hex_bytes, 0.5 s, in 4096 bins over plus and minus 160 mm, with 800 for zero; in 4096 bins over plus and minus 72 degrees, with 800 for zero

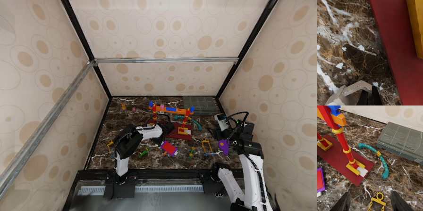R 338 636 360, -36 57 74, 90 0 44, 53. L 0 867 383, -12 96 24, 49 -15 86, 4. Camera 897, 0 76 65, 100 0 0

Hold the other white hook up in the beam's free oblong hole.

8008008008008008006987D97DA8828197EF809FFF
